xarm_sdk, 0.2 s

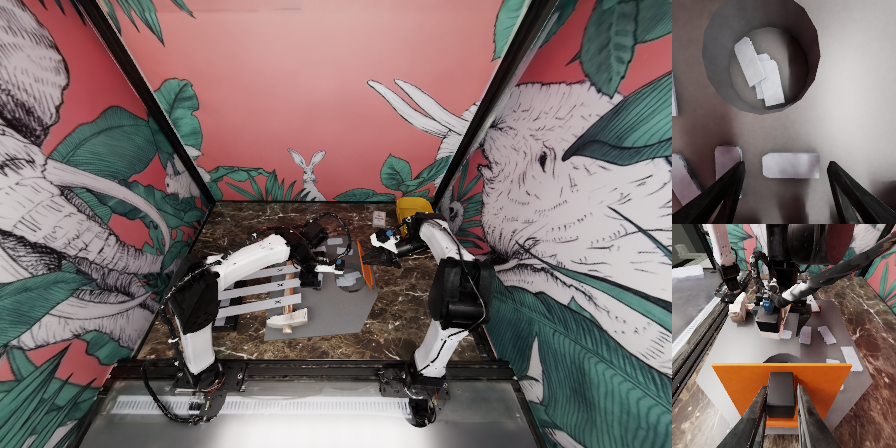R 317 -171 186, -10 89 -45, 99 12 0, 24. L 293 -3 89, 0 -31 -95, -100 6 -2, 79. Camera -43 -67 796, 64 1 -77, 3 -100 1
right.set_servo_cartesian([316.7, -171.2, 186.1, -179.8, -63.1, 96.5])
right.set_gripper_position(224)
left.set_servo_cartesian([293.1, -3.3, 88.6, -178.9, -17.8, -93.9])
left.set_gripper_position(736)

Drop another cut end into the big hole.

right.set_servo_cartesian([316.7, -171.3, 186.1, -179.9, -63.1, 96.5])
right.set_gripper_position(95)
left.set_servo_cartesian([288.7, 6.5, 67.4, -181.1, -15.1, -93.3])
left.set_gripper_position(742)
